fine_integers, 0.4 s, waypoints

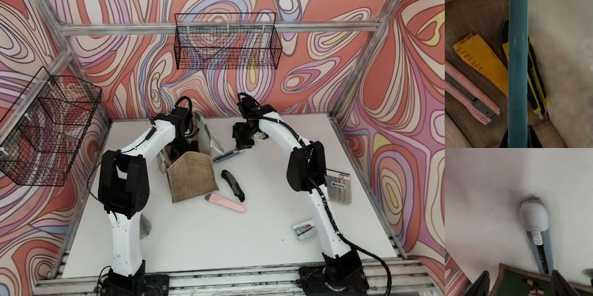R 522 -46 70, 24 34 -91, -95 -12 -30, 58. L 412 139 97, 9 -22 -97, -1 -98 22, 14. Camera -110 46 827, 62 -3 -78, -5 -100 0
52174,-4571,7013,-20739,17416,486,5786,41214,13888,9687,29193,-12,1407,1420

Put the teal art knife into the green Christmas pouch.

51650,-4304,1560,-20754,18030,1411,5844,40676,13527,6239,28757,219,676,0
